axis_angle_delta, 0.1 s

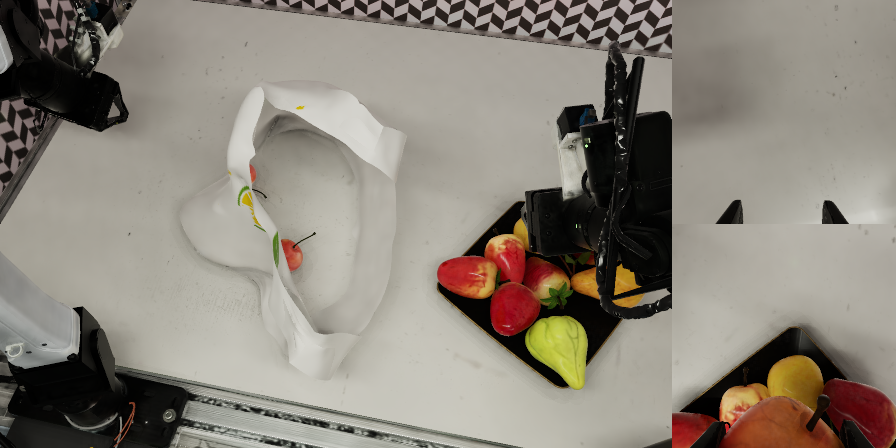R 283 -183 133, 61 16 -77, 30 -95 4, 57. L 346 403 120, 48 -9 -87, -19 -98 0, 39. Camera -129 -12 690, 53 11 -84, 20 -98 -1

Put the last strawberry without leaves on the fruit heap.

right position: 0.3 0.5 -1.6; rotation: -0.65 -0.09 0.75 6.9; gripper: 5.1
left position: 0.0 0.0 0.0; rotation: -0.75 -0.54 -0.38 0.1; gripper: 4.0
